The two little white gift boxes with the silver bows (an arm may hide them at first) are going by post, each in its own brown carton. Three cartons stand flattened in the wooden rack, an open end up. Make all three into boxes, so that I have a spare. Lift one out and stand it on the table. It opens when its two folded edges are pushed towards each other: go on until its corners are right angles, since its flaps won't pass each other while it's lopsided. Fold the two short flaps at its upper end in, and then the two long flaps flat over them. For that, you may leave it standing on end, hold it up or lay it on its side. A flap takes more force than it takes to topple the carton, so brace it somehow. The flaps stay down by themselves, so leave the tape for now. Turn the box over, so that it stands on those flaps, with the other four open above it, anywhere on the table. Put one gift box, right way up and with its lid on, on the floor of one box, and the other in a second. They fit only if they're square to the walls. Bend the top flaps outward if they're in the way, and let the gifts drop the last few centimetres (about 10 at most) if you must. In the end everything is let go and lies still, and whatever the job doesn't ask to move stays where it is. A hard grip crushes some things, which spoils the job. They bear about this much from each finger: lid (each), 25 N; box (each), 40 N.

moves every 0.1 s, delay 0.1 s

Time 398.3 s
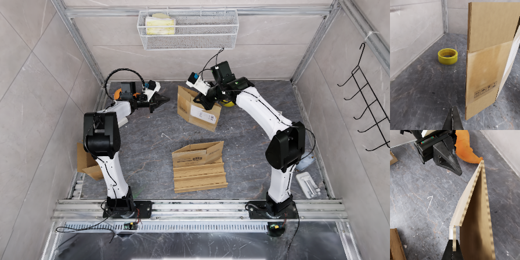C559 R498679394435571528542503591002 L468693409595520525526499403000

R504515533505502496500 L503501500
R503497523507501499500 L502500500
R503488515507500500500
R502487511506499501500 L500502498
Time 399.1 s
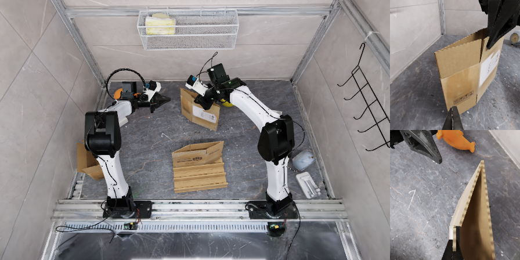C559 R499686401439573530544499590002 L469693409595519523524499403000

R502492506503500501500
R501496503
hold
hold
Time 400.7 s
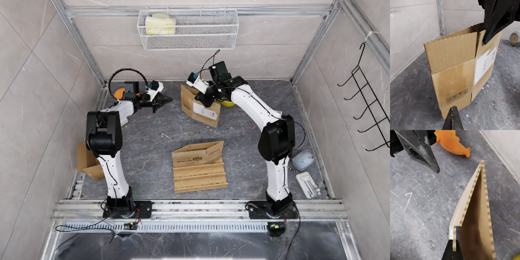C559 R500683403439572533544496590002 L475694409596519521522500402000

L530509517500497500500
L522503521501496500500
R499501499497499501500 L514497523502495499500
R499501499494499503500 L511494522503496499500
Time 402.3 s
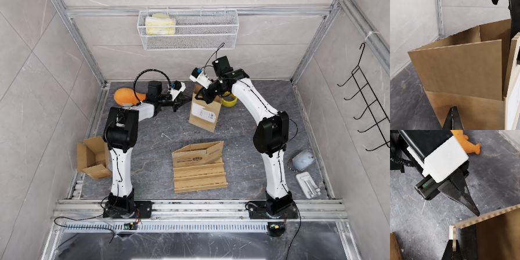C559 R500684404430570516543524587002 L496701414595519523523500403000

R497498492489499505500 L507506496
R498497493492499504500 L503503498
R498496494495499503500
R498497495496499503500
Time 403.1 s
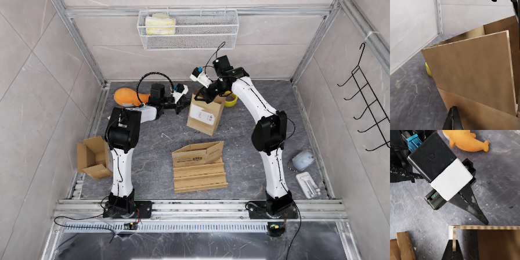C559 R499683403427568509541533585002 L498703413595520524524499403000

L500498501
R501502499 L500498500
R501502499
R501502500
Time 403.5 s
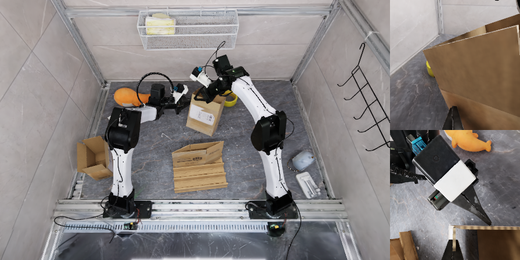C559 R499683402427567508540534585002 L498703413595519524525499403000

R501502500
R501502500
R501502500
R501502500
R501502500
R501502500 L492498504
L483498508
R500505497503500498500 L468494500499504505500
R498507493507500496500 L456488492499508509500
R494505485512500495500 L447478475499514515500
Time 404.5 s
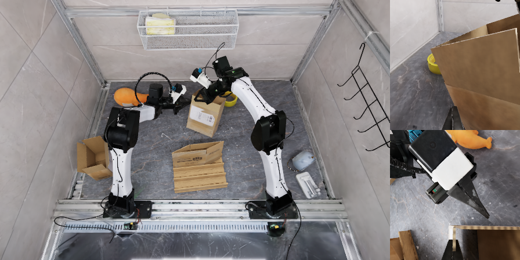C559 R499687401426567506540536584002 L491705414594524523524498403000

R493500481517502492500 L447467458499519518500
R487502478518501491500 L453466447498521518500
R484502478518502491500 L455473439495522519500
R486500481518503492500 L461481440492520516500
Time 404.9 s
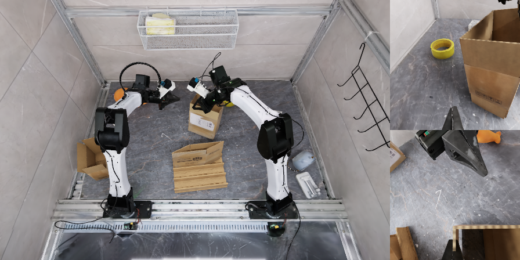C559 R495689391431571511539524589002 L478697410591539514513505401000

R487498483518504493500 L466484445492517514500
R491493490516505495500 L474491457492512509500
R492494492513504496500 L486501468491508505500
R494494498510504498500 L494505478492505502500
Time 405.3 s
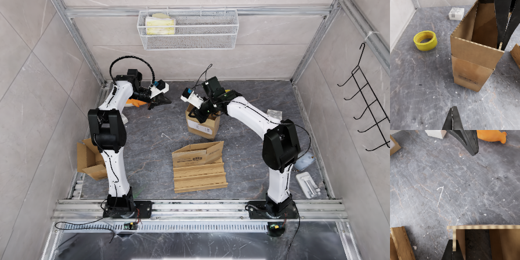C559 R492691384435573520541511591002 L469692400587549503501505400000

R497494502507503499500 L497502487494503501500
R498493503506503499500 L498500492495502500500
R498494503505502499500 L498500494496501499500
R498494501504502499500 L499500496496500499500
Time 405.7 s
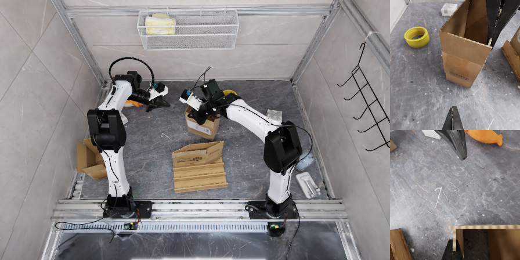C559 R492691384436573524543508590002 L469692398586551500498503400000

R497494500504501500500 L500503497496500499500
R497494499503501500500 L500502498497500499500
R498494499
R499494500
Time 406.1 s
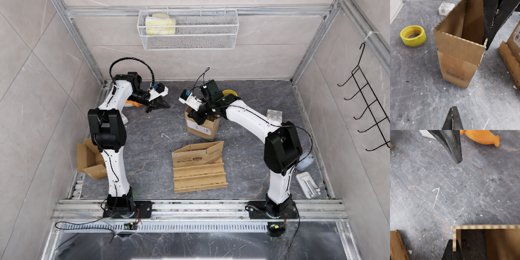C559 R491691384437573526544505590002 L469693396586551497497499400000

R500494501 L501497501
R500494501 L501497501
R500495500 L501497501
R500495500 L501497501
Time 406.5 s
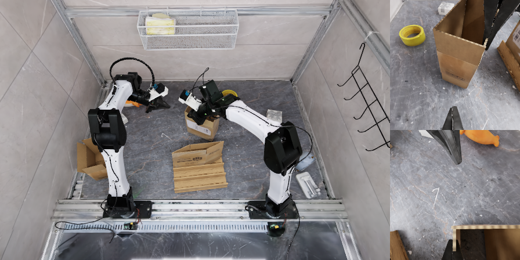C559 R491691384437573526544505590002 L469693396586551497497499400000

R500495500 L501497501
R500497501 L501498501
R499498501
hold
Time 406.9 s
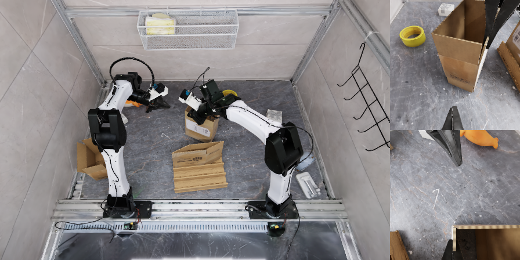C559 R491689384437573527544505590002 L469693397587550497497499400000

hold
R498501496503500499500
R495503492506500498500
R494505489507500497500
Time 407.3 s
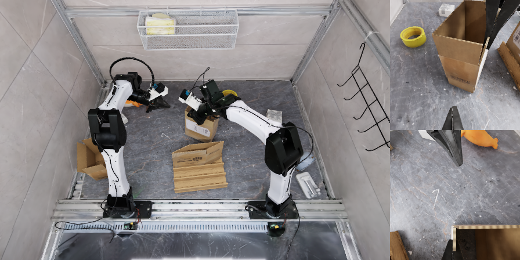C559 R491690383437573528544503590002 L469692397587550497497500400000

R494505489508500497500
R497503496506501498500
R500502501505501498500
R501501504503501499500
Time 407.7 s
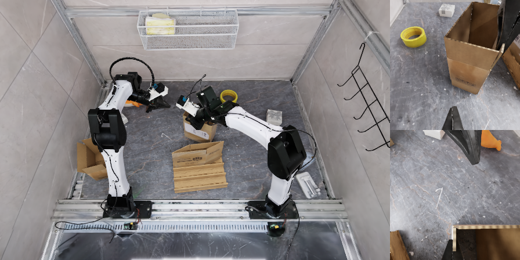C559 R489691379438572531543498590002 L469692397587550498497500400000

R501502503
R500502501501501499520
R500502500501501499520
R500503499501500499513
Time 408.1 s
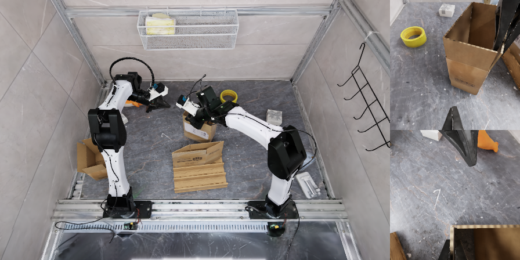C559 R489690380439572533544496590020 L469692397587550498497500400000

R500503498
R506495495
R513487491
R521477486
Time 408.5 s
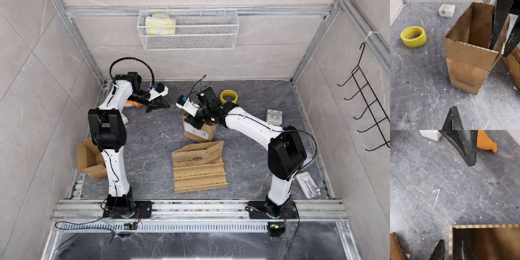C559 R489690380438571534544495590020 L469692397587550498497500400000

R528473483
R538480488502499497508
R548492494504499495508
R556505501507499493515
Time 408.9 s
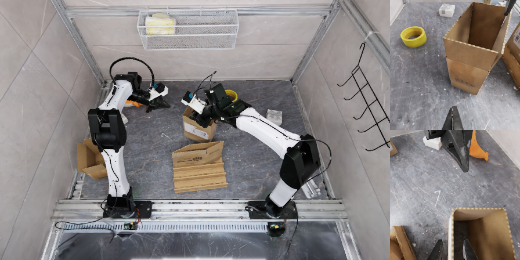C559 R499677376438568539545490589027 L469692397587550498497500400000

R556510505510497493511
R555509508513496494515 L509499497
R552504511516495495510 L519499495
R546504513517494496514 L530499492
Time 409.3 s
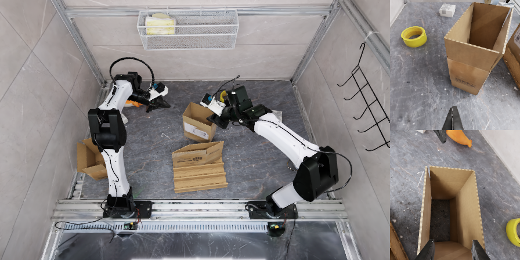C559 R519680378444567548546478586046 L470693397587550498498499400000

R542506513517493497510 L539497489
R523516510512493498506 L538495491
R506523508508493499500 L533495495
R489517508505494500500 L525497498502498501500
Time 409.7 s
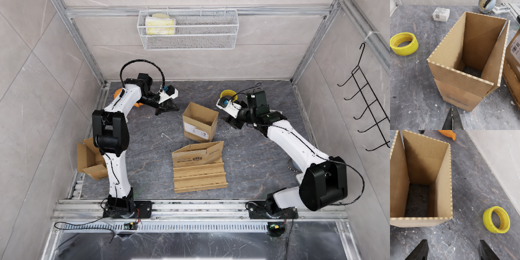C559 R531684381445562556544465583055 L483692392587549495496497400000

R481509509503495500500 L520500498502497501500
R477507511501496500500 L517502496502498502500
R477507512 L517503495502498502500
R480507515 L517504496503498502500
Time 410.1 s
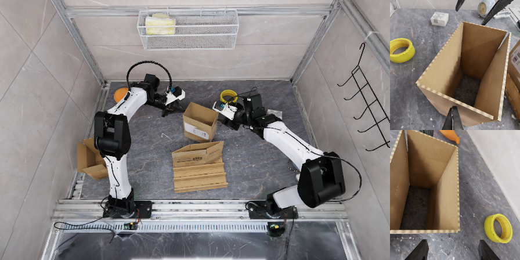C559 R526687382442561554540463584055 L489692390588548495496497400000

R481507515 L517507495503498502500
R483511514 L516511496503498503500
R484515513 L514514497503498503500
R487518512 L511517499503499502500
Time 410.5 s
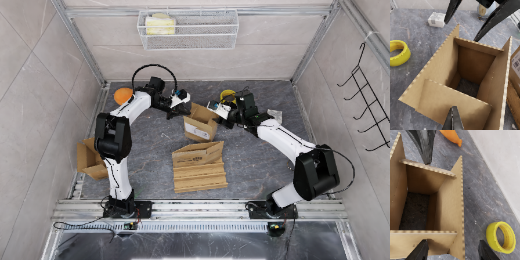C559 R521689385442561554539462584055 L494695387587548495497496400000

R490519511 L508518500504499502500
R493516508 L504513502504499502500
R496514505 L502509502503498503500
R498514503497501500500 L501508502503498503500
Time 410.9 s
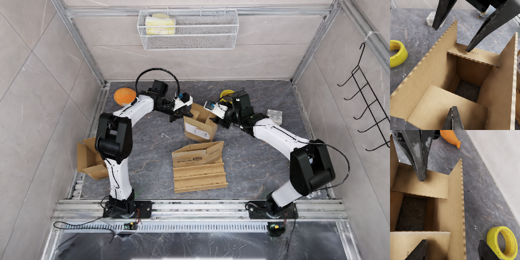C559 R519690387442559556540460583055 L496697387588547496497497400000

R499515501496501500500 L500508501502499504500
R499516501496501499500 L500508500502499504500
R499515500496501499500 L500508500502499504500
R500510499497500499500 L500508500502499504500
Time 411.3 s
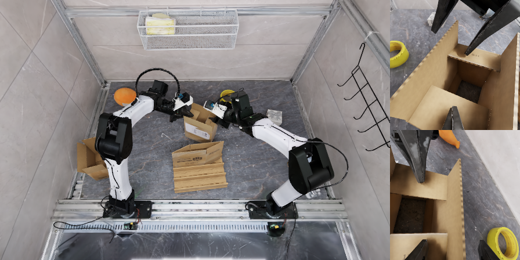C559 R518692388442560556540462583055 L496697387588548497497499400000

R500506499 L499508500501499503500
R500502499 L499508500
R500502499 L499508500
R500502499 L499508500
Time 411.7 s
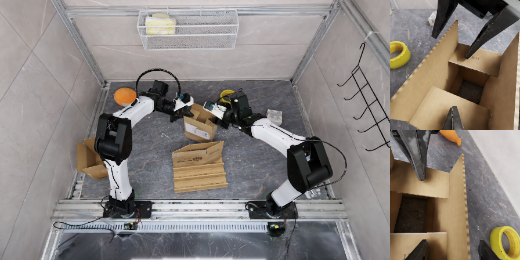C559 R518693388442560555540462583055 L496697387588548498497501400000

R500502499 L499507500
R500502499 L499507499
R500502499 L499506499
R500502499 L499506499
R500502499 L499506499
R500502499 L499506499
R500502499 L499506499
L499506499
R500502499 L499506499
R500502499 L499506499
R501502499 L499506499
R501500496499499500460 L499506499
R501499494499498500460 L499506499
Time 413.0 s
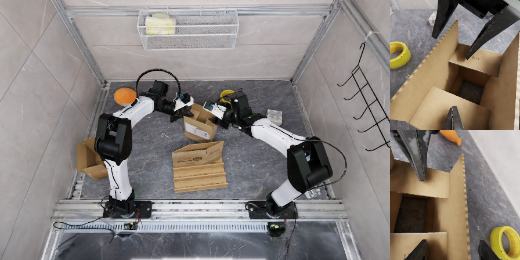C559 R518694387443561555540463584038 L496697387588548498497501400000

R501496495500498500469 L499506499
R500493497502498501490 L499506499
R500491499502498501500 L499506499
R499491498502498501500 L499506499
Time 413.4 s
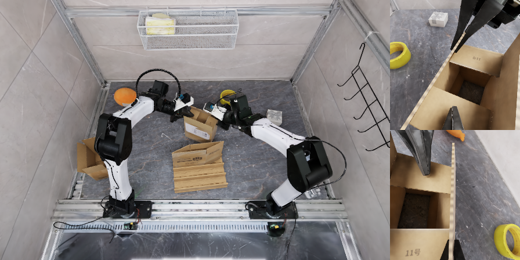C559 R519695387443563553540464585004 L497697387588548498497501400000

R499491499502498501500 L495497501
R499491499502498501500 L491488502
R499491498502499502533 L477473501
R500490499502499502533 L464459499
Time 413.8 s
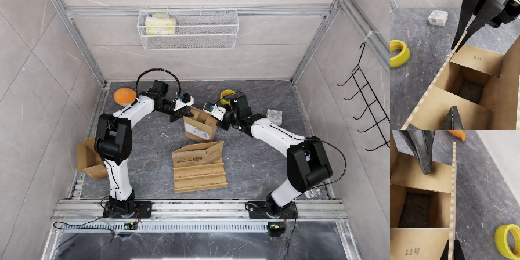C559 R518695386443563552539464585011 L496697387586550498498499400000

R499480498503500501518 L456449496
R498474497 L455439494503502495500
R496459495501501500500 L467441490505504493500
R492445495501501500500 L478444488506505492500
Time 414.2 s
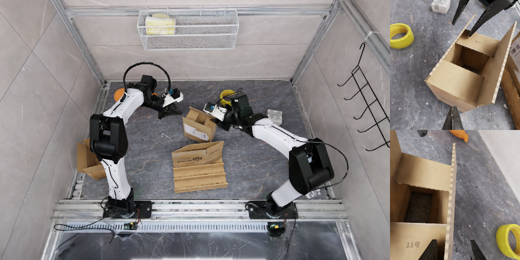C559 R518692384442564550537466586035 L480691388582557498502494400000

R488453496494502497500 L490454489506504491500
R488472495486504494500 L498458492507504490500
R488493494478506491500 L503461496508503490500
R490513493471508487500 L504460499509502489500
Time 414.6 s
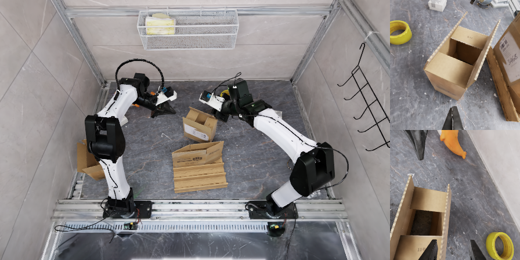C559 R512674384441566546536470588035 L476689385582558494499491400000

R491520491469508486500 L504460501509501489500
R492517490469508486500 L504460502509501489500
R493512488471508486500 L505462501509502489500
R494510487471507486500 L505471501506501491500
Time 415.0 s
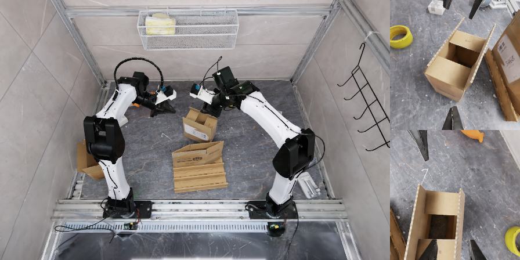C559 R506676384450582527537491593035 L477683385583555497498498400000

R498518486476506488540 L504484500502501493500
R502526486481505489540 L503495500499500495500
R506525486486504492540 L501500501498500497500
R503515493492503495521 L500503501
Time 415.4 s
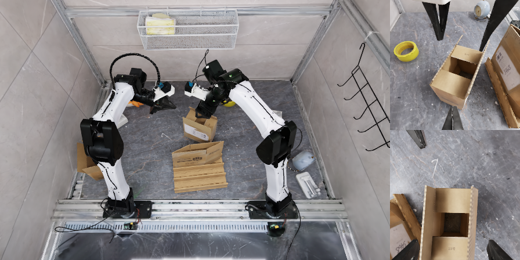C559 R505680381459590512540506592084 L478678385587550498497500400000

R500507499497503497511 L500504501
R498504502 L500505501
R497504503 L500505501
R497504504 L500505501
